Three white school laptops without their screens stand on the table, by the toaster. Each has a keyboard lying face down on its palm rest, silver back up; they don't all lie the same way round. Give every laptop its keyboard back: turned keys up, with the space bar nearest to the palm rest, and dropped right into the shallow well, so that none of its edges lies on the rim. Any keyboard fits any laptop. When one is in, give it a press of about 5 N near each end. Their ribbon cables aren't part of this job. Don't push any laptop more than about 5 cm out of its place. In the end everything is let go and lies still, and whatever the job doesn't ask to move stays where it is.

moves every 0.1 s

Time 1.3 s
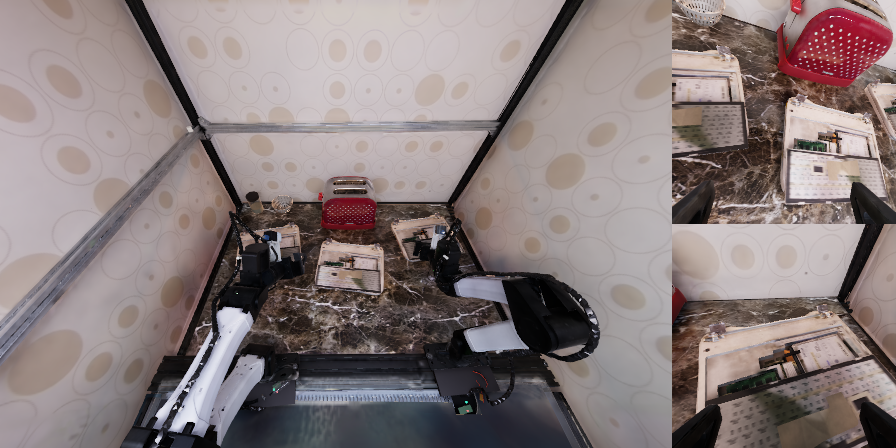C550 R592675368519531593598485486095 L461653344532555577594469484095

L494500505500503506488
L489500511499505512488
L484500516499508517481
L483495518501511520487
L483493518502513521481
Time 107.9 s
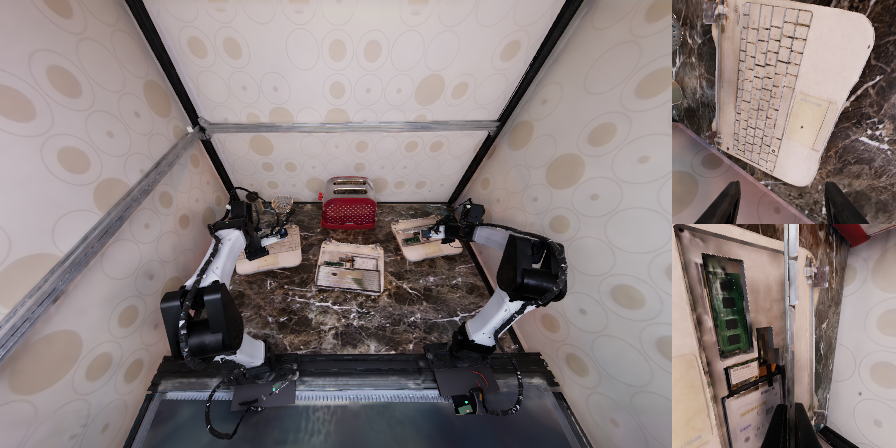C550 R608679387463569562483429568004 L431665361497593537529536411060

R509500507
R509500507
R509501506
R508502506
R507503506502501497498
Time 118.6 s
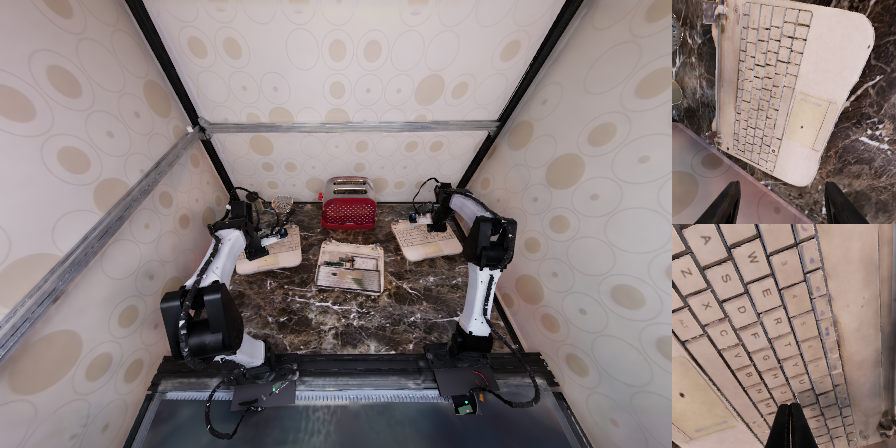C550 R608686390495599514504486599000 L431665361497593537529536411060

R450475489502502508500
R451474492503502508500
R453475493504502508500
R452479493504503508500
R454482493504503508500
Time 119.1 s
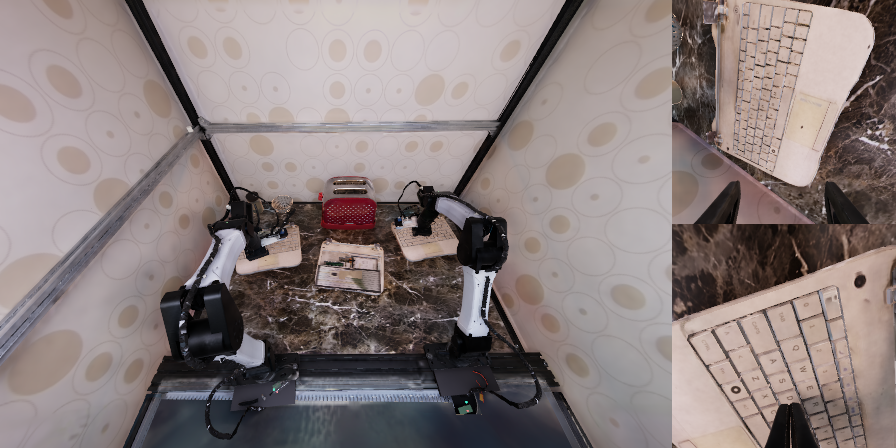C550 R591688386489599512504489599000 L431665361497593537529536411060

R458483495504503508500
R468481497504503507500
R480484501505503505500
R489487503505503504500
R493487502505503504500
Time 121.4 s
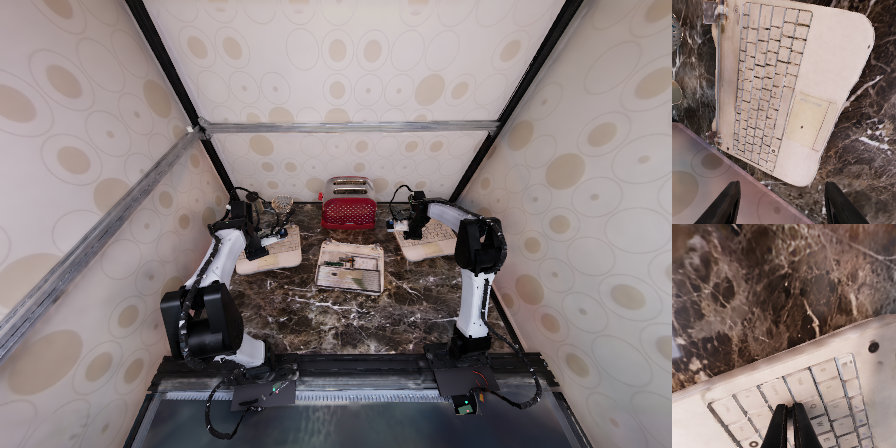C550 R582691385485598516508485598007 L431665361497593537529536411060

R468452485504509501511
R458440476506508499500
R456439473507506499511
R461445473507506498507
R469457474505506498500
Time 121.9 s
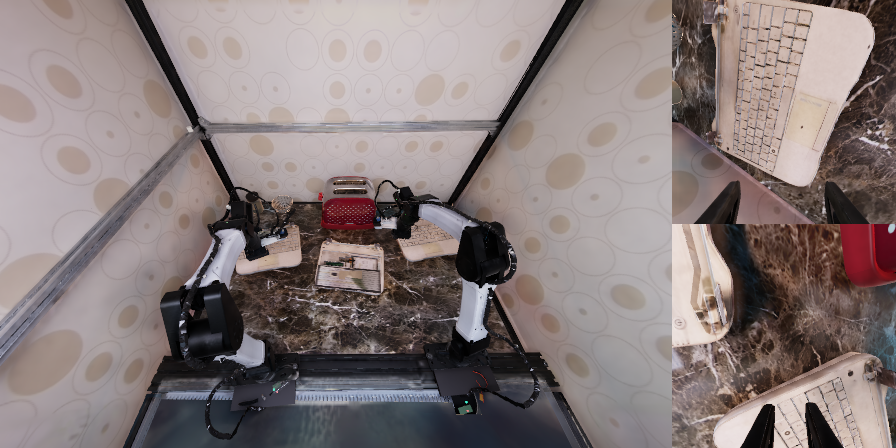C550 R565678378487596523511478597021 L431665361497593537529536411060

R472467473504506497508
R471469472504505497508
R470468473506505498500
R468466473507504498507
R468467474507504498507
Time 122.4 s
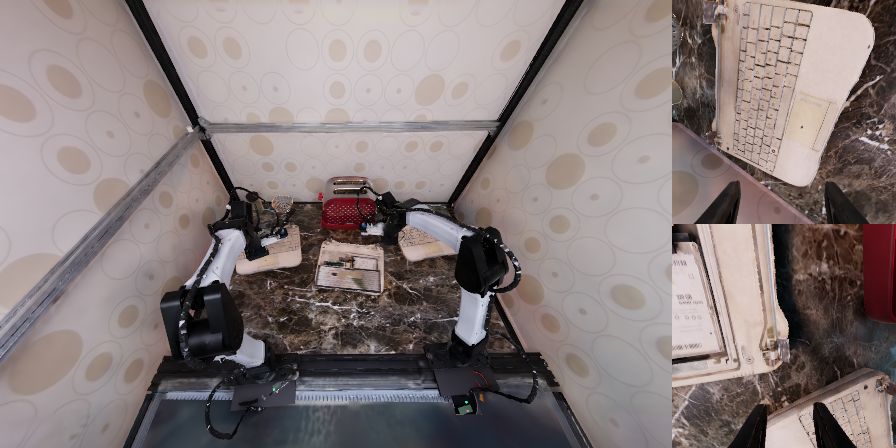C550 R550674368491596526510475596033 L431665361497593537529536411060

R469469475507504498500
R469471474507504498500
R469470475508504498500
R469469477508503499500
R468468478509503499500
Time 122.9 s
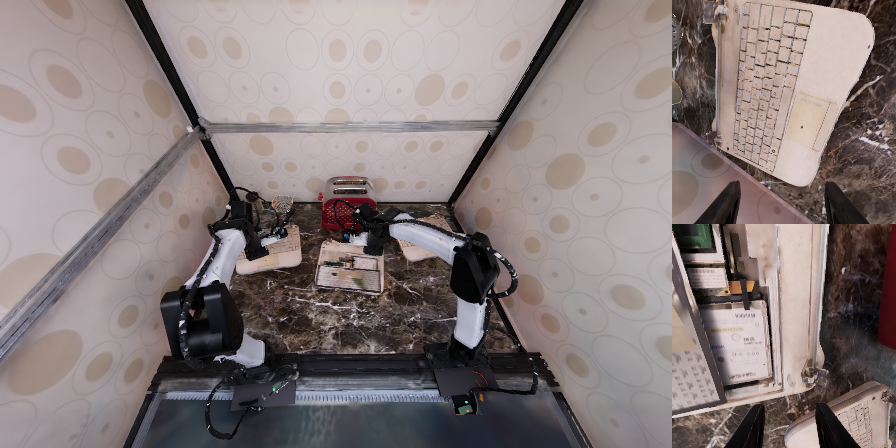C550 R536672358496595530506471595035 L431665361497593537529536411060

R467469480509504499500
R470473481508504499500
R480479487506504499500
R486487489504505498500
R489489491504505498500
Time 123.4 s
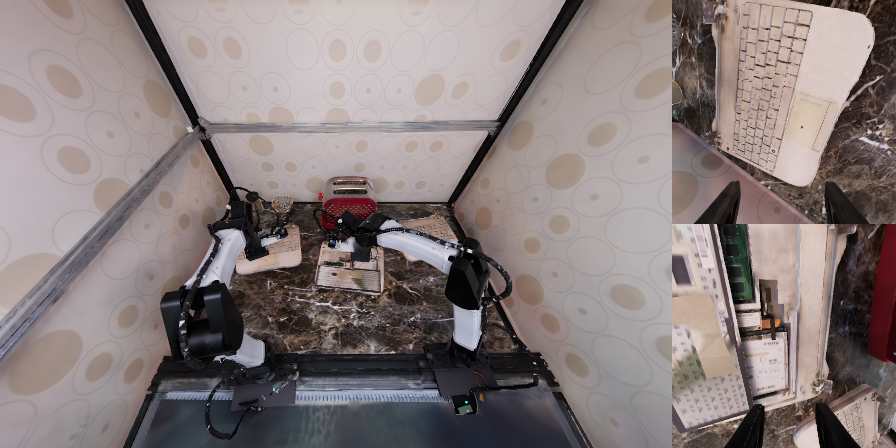C550 R524669351497593536505464593035 L431665361497593537529536411060

R487488490504504499500
R487487490504502499500
R490486492504502500500
R492486495504503500500
R494486495504503500500
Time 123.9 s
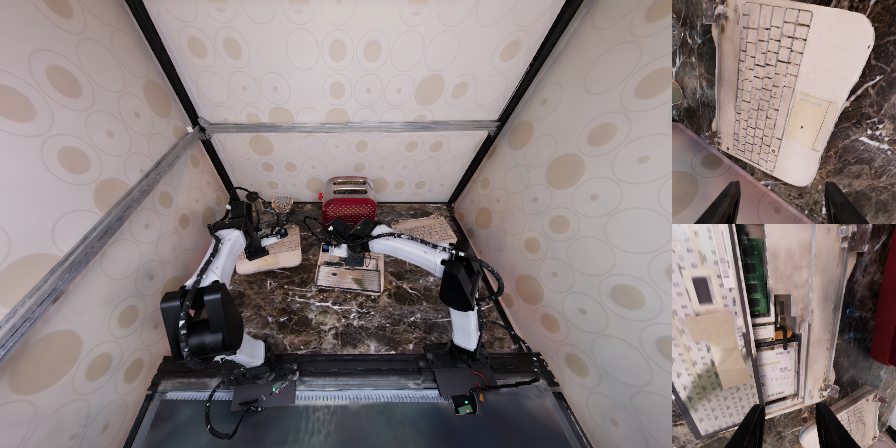C550 R519670348499593538505463593035 L431665361497593537529536411060

R493486496504503500500
R493486495503502500500
R493486495503502500500
R496485496503502500500
R499485497503502500500
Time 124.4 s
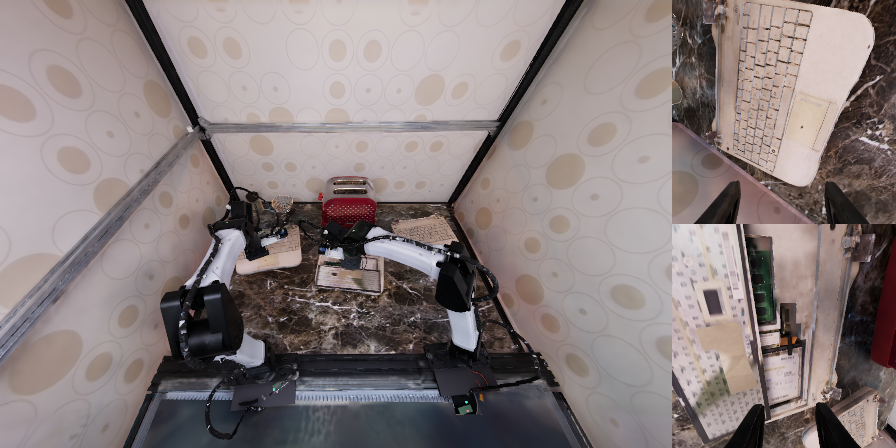C550 R517670346500592539505461592035 L431665361497593537529536411060

R500485499503502501500
R500485500502502501500
R500485499
R500485499502502501500
R500487499
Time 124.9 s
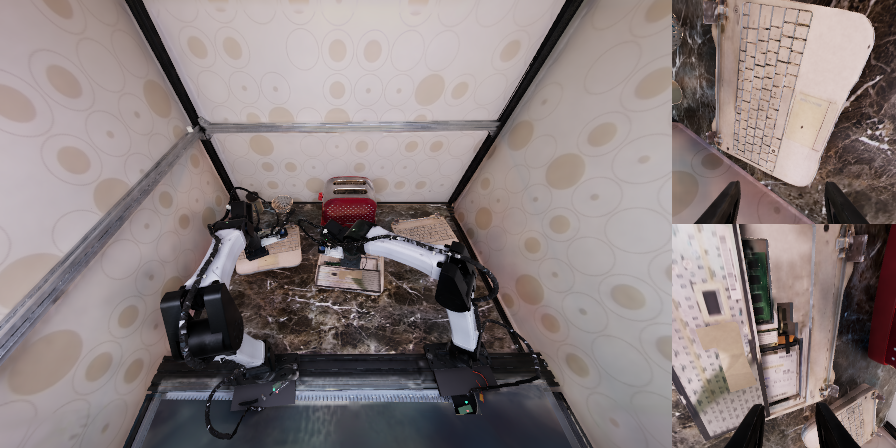C550 R517669346500592539506461592035 L431665361497593537529536411060

R501491499
R501493499
R500495500
R500495500
R499495500
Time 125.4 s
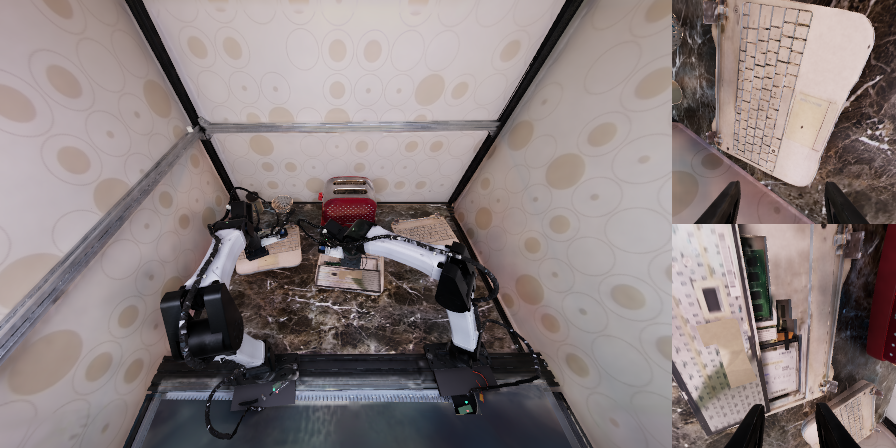C550 R517668346501592540507460592035 L431665361497593537529536411060

R499495500
R499496500
R499496500
R499496501
R500496501
R500496501
R500498500
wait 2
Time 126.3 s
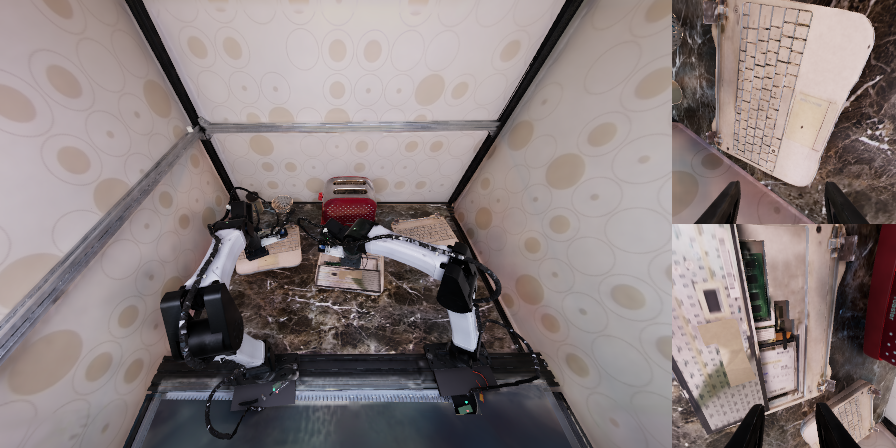C550 R517666346500591540507460591035 L431665361497593537529536411060

hold
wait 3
R500515507498500500487
R500528513497500500487
R500531513496500500493
R501544514493500499487
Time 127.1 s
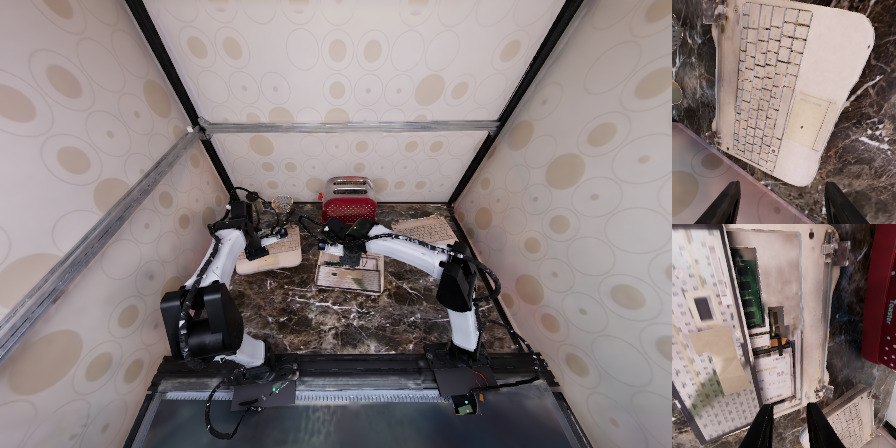C550 R516668348498591541509459591019 L431665361497593537529536411060

R500554514491499498487
R499552510492498497494
R500555507491497497500
R499554505492497498500
R499549504492497499500
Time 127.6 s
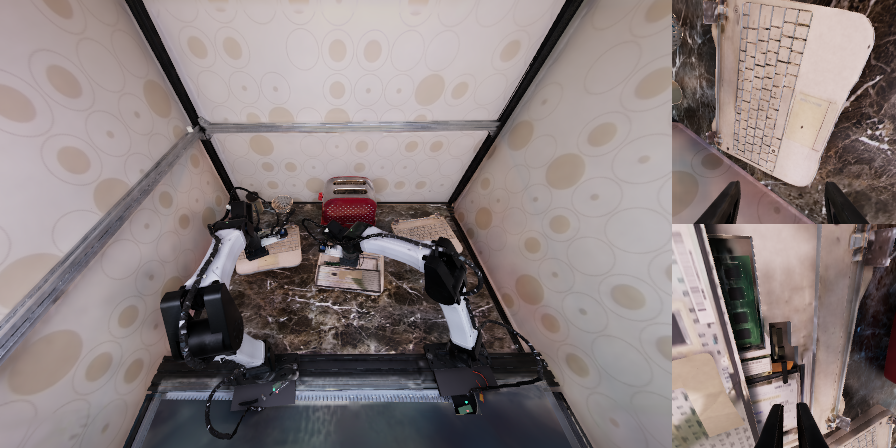C550 R516681353499593536507464593009 L431665361497593537529536411060

R501545501493498498500
R502539499494499498500
R501531491495499498500
R500526485496499498500
R501523482496499498500
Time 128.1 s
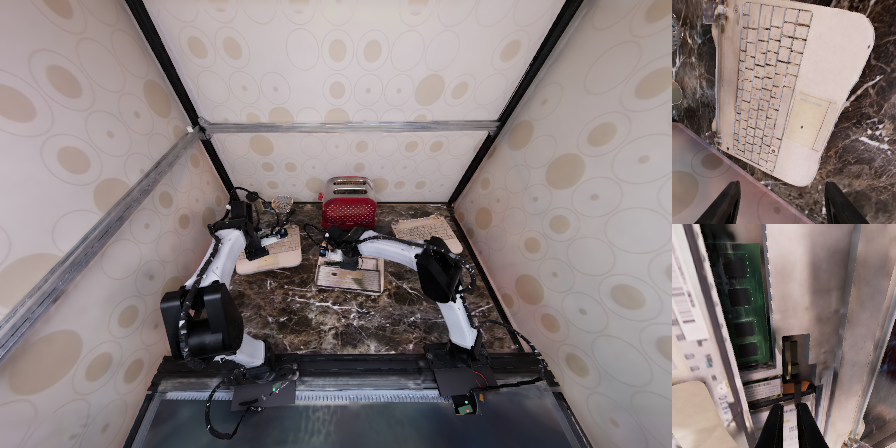C550 R516688352499594533506467594009 L431665361497593537529536411060

R499518481496500499500
R497511483
R498507489
R499505490
R500504489
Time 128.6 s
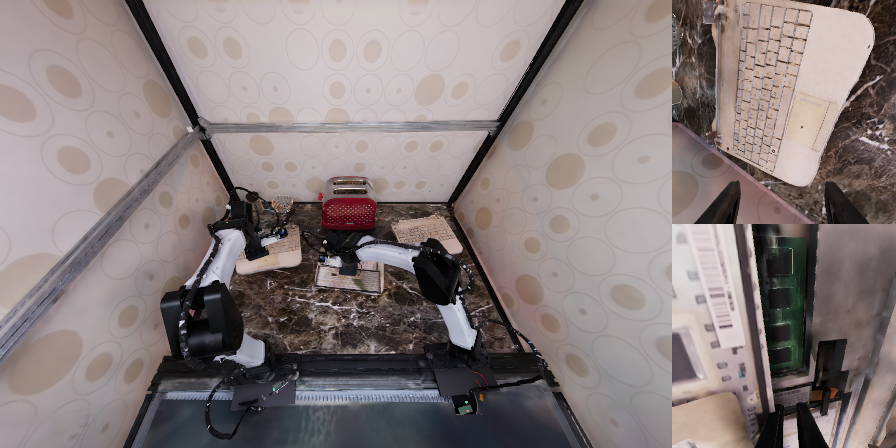C550 R515691348500595532505468595009 L431665361497593537529536411060

R500503486
R500503484
R500503487
R501504491
R501504494
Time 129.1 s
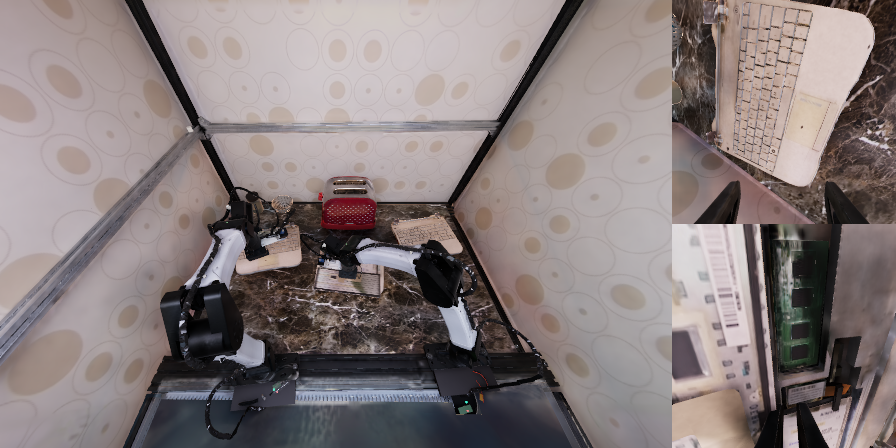C550 R515691345500595532505468595009 L431665361497593537529536411060

R502504495
R502504495
R502504495
R502504495
R501502496
R500501497
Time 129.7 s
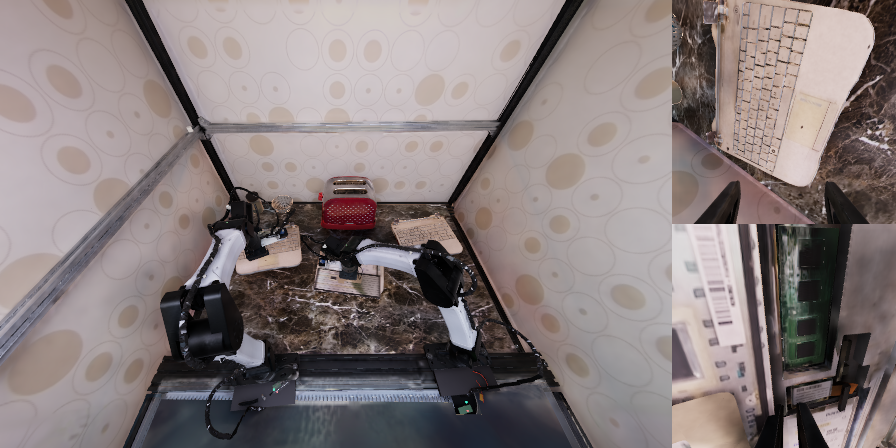C550 R516692345500595531506469595009 L431665361497593537529536411060

hold
hold
hold
hold
R500486501507499498500
R501473503514500497500
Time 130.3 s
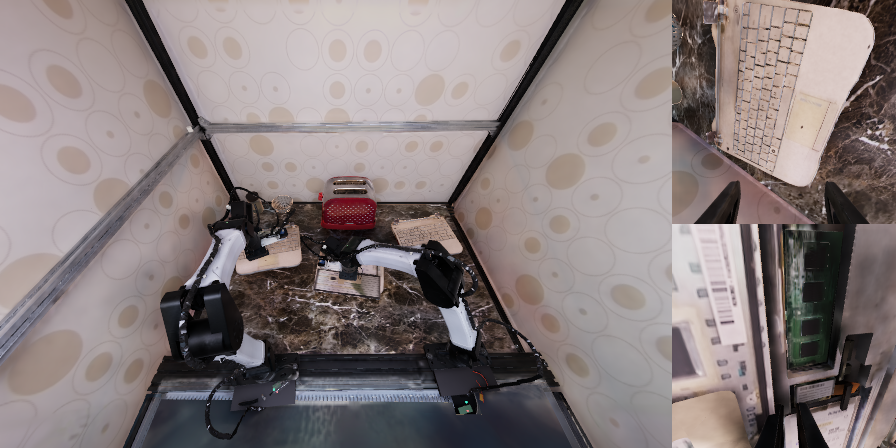C550 R515690344500595532505468594009 L431665361497593537529536411060

R499468490520501498509
R499470480523504498509
R500480482520505499505
R498489482520506499509
R499494481522507499509
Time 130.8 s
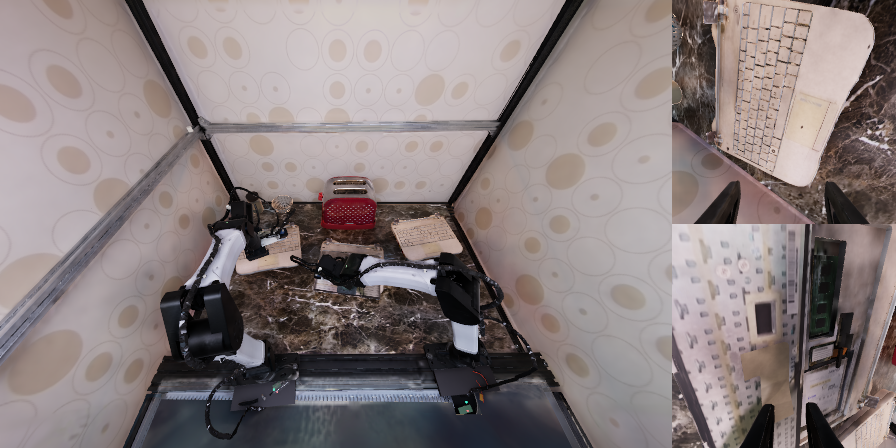C550 R514683331501586551504449586023 L431665361497593537529536411060

R501495485520507499505
R497493480522504500509
R497492483522504500509
R499492484522503500505
R499492493517503500500
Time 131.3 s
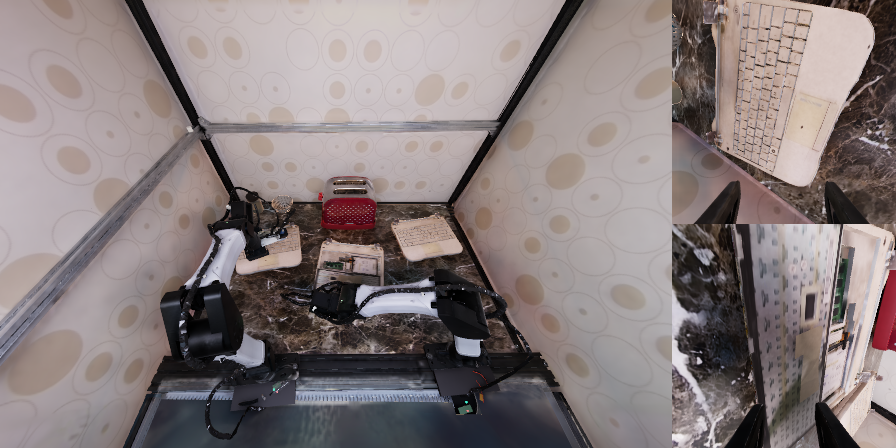C550 R512685318501575566502434575034 L431665361497593537529536411060

R502495497515503498500
R502496499514503497500
R502499497513501496500
R502503494512500494500
R504506497511500493500
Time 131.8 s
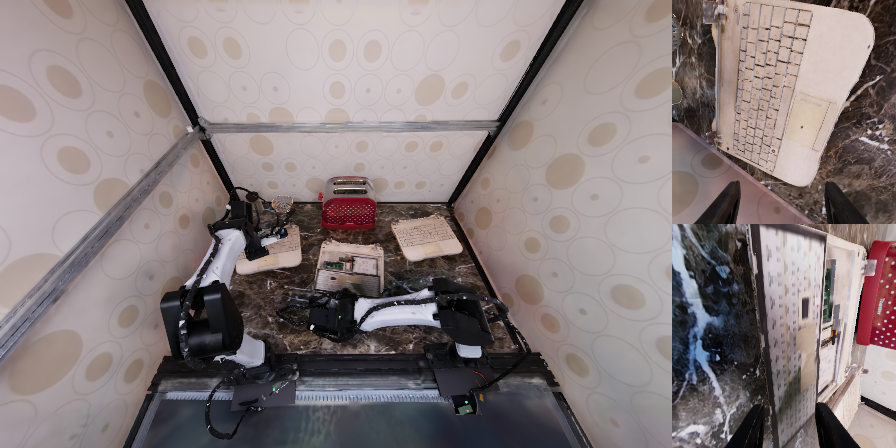C550 R510683314499568574504426568034 L431665361497593537529536411060

R506508499510501492500
R506509500510501492500
R505508499509501492500
R504508499509500493500
R504506502508500493500
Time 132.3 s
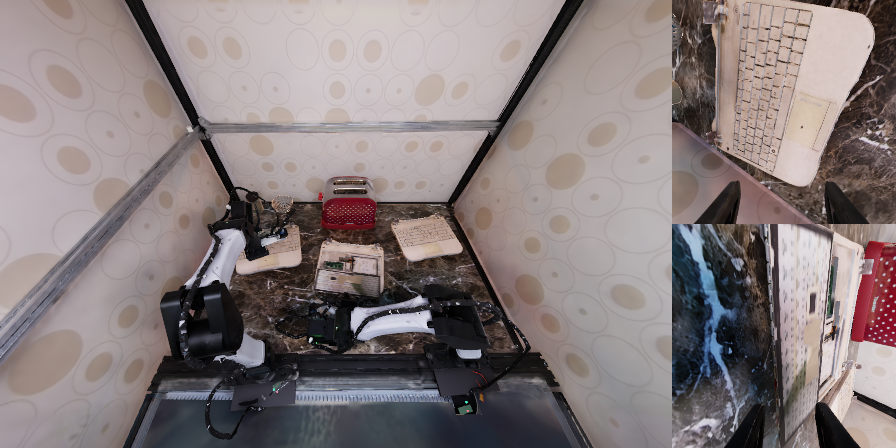C550 R511684310500564577501423564034 L431665361497593537529536411060

R503504505507501494500
R504505507506501494500
R504505507506501494500
R502504507506500495500
R502504507506500495500
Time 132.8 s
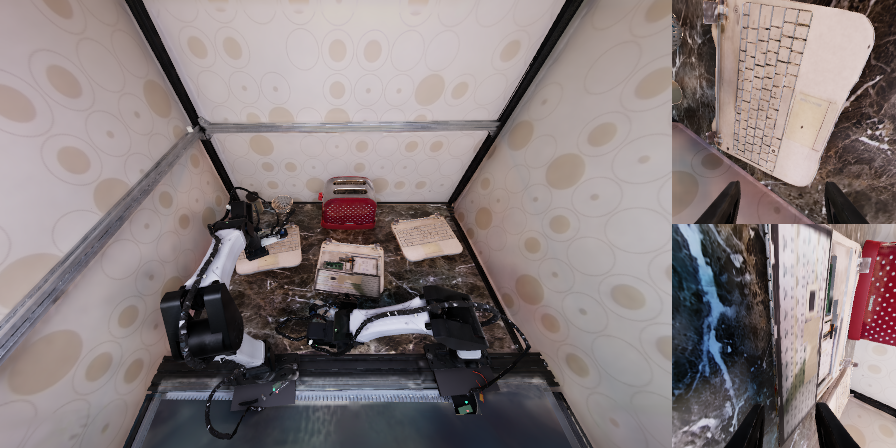C550 R511685311502562579500421562034 L431665361497593537529536411060

R502504506505500496500
R501501504503500498500
R500498503
R500498502
hold
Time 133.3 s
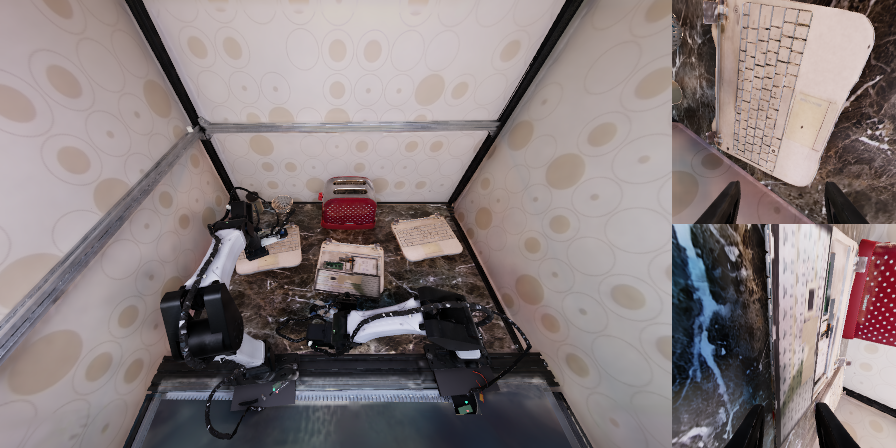C550 R512686312503559581498419559034 L431665361497593537529536411060

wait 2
R500508508502502499500
R501515515503504499500
R501521518504505499500
R501518516504504500500
R498511514503502502500
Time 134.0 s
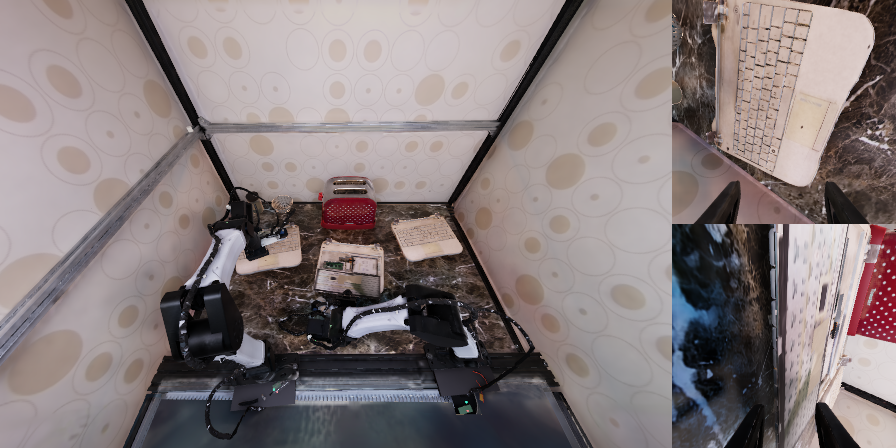C550 R513691317509556583497417556034 L431665361497593537529536411060

R497506513502501504500
R498506512502500503500
R501508511
R502509509
R502509509
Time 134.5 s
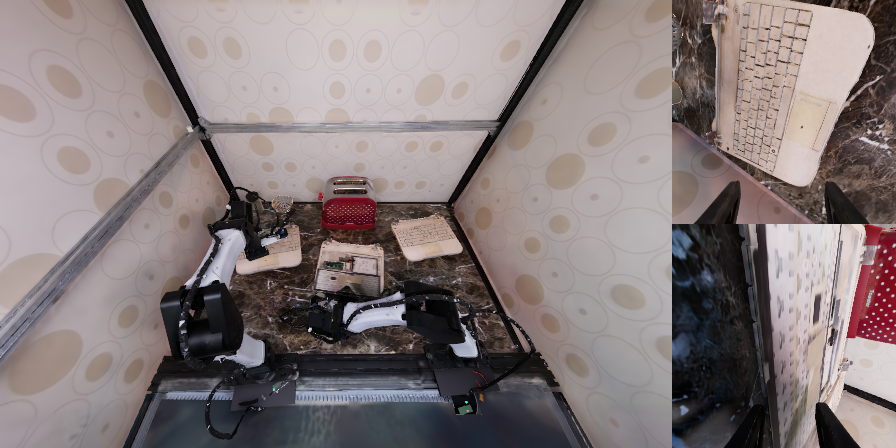C550 R512693321508554583500416555034 L431665361497593537529536411060

R502509509
R503509508
R503507506
R502506503
R501505501
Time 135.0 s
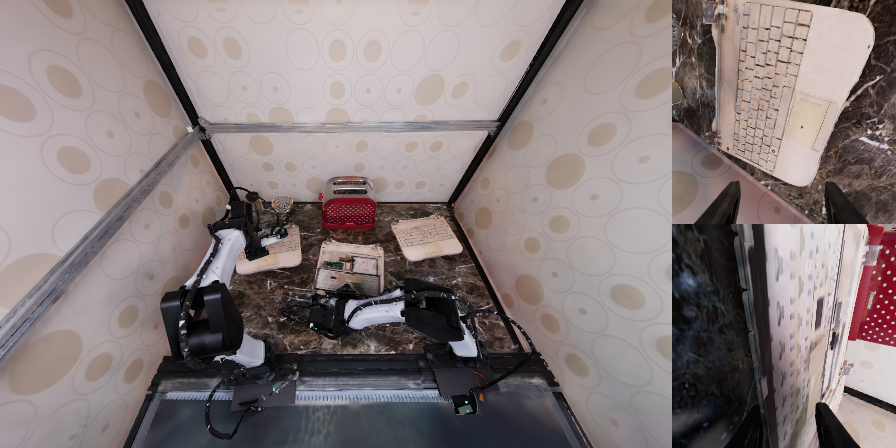C550 R512694323508554584500416555035 L431665361497593537529536411060

R502505500
R502505500
R502505500
R502505500
R502504500
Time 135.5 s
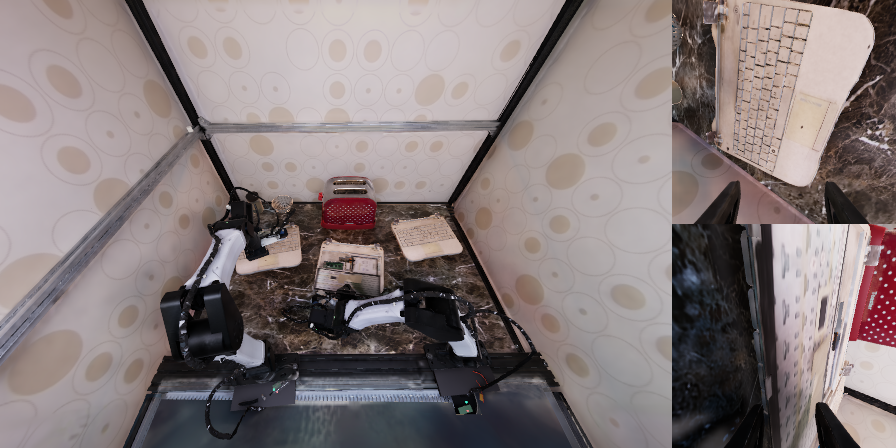C550 R513694323508554584499416554035 L431665361497593537529536411060

R502503501
hold
hold
hold
hold
hold
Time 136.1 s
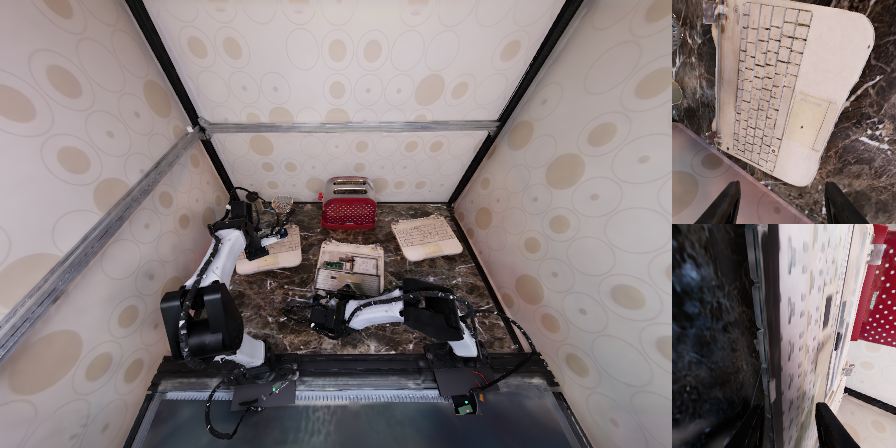C550 R513695323508554584499416555035 L431665361497593537529536411060

R500499498499500500480
R500498497499500500480
R499491496500500500475
R498484495500500500484
R499480496498500500488
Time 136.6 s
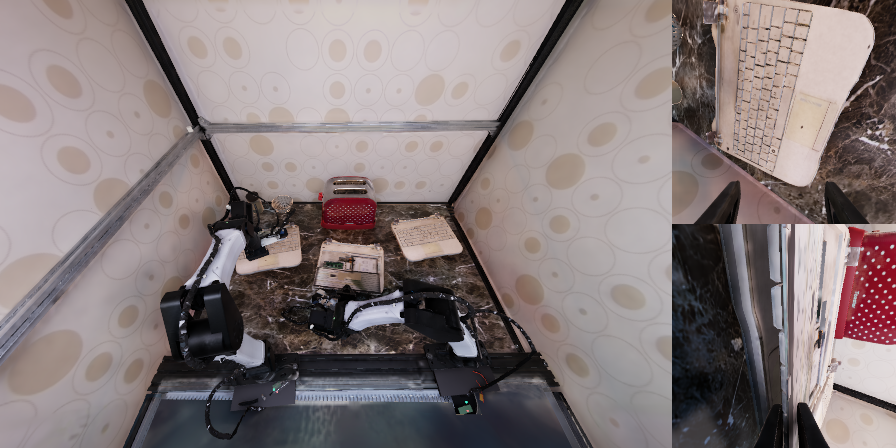C550 R513691324508547588499412547008 L431665361497593537529536411060

R499483493492500501492
R500485494490500501495
R501488494488499501500
R500486493489499501500
R500481493490499501500
